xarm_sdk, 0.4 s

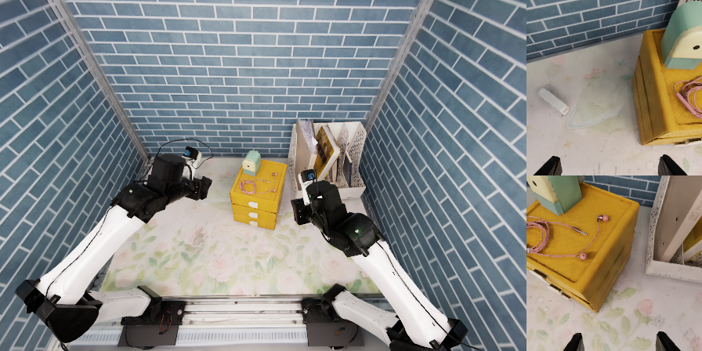R 256 -188 318, 76 20 -62, 26 -97 0, 50. L 335 145 325, 75 -25 -61, -32 -95 -1, 67. Camera -117 -51 891, 64 -2 -77, -1 -100 2
right.set_servo_cartesian([255.6, -187.6, 317.6, 179.7, -51.9, 15.1])
right.set_gripper_position(471)
left.set_servo_cartesian([335.0, 145.2, 324.8, -178.7, -52.4, -20.0])
left.set_gripper_position(631)

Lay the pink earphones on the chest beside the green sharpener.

right.set_servo_cartesian([255.7, -187.6, 317.8, 179.7, -51.9, 15.1])
right.set_gripper_position(473)
left.set_servo_cartesian([337.8, 141.5, 321.3, -179.6, -52.5, -20.8])
left.set_gripper_position(635)
